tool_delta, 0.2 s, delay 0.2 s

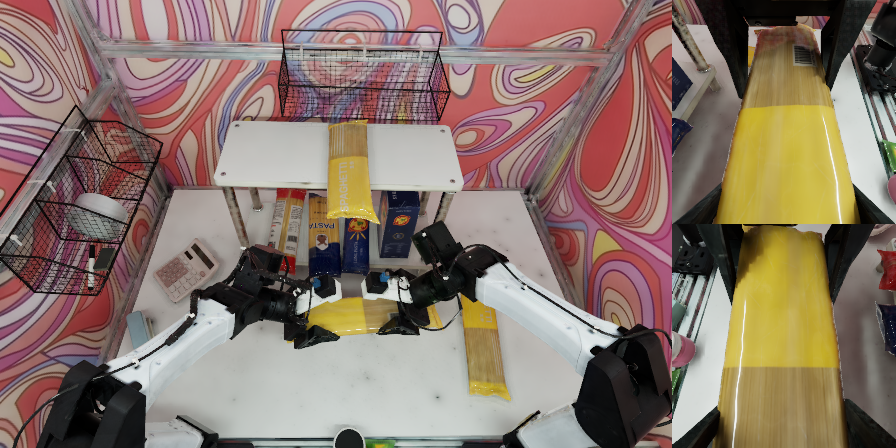R 94 718 355, -70 71 -6, -8 0 100, 78. L -5 722 345, 84 54 6, 7 0 -100, 76. Camera 891, 1 78 63, 100 -1 0

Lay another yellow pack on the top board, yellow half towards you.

R497500492500499500515 L504499499500501499481
